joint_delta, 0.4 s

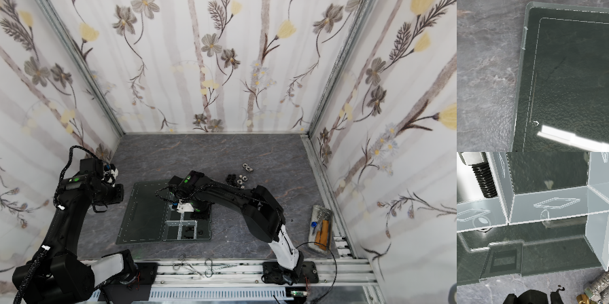R joints 60 118 101 -78 4 -23, 194 20 98, 2 -11 -99, 99 -12 3, 21. L joints 16 67 59 -64 3 5, 238 365 162, 32 5 -95, 16 -99 0, 20. Camera -130 -74 887, 64 0 -77, -1 -100 0

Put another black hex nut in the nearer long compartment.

R568481431553494486479 L500500500500500500499
